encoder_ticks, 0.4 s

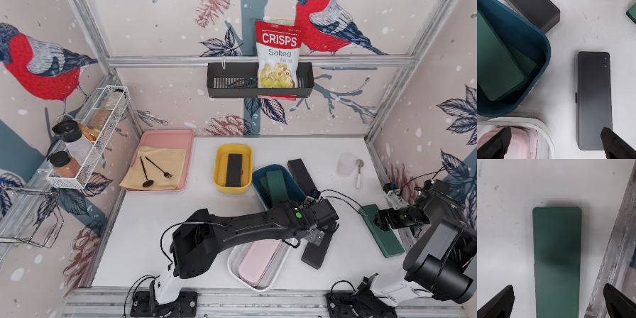R joints -39 86 55 -47 -13 -49, 254 -459 82, 30 5 -95, 19 -98 1, 92. L joints -70 117 98 -45 -19 -34, 219 -138 130, 44 -27 -86, -53 -85 0, 92. Camera -120 63 881, 64 2 -77, 1 -100 -1
1607,3029,2679,1517,1903,1496,92,1249,3382,3166,1531,1833,1660,92

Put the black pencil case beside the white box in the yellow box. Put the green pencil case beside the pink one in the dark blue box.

1607,3028,2679,1517,1904,1496,93,1191,3631,3492,1353,1853,1571,92
